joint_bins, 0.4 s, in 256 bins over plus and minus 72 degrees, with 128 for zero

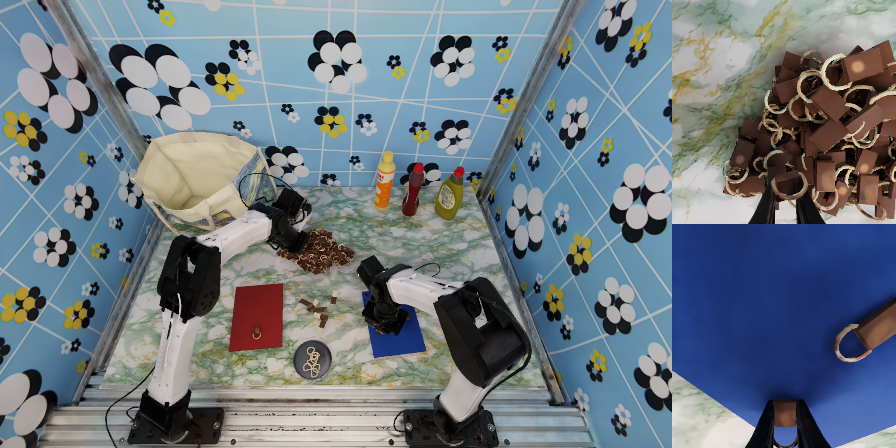R joints 30 97 51 -44 0 61, 232 -173 17, -1 0 -100, -52 -86 0, 15. L joints -27 130 106 -43 0 1, 475 73 55, 33 -16 -93, -46 -89 -1, 14. Camera -120 -60 886, 63 1 -77, 1 -100 -1

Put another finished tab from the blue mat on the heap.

128 128 128 128 128 128 28 128 129 128 129 128 128 27
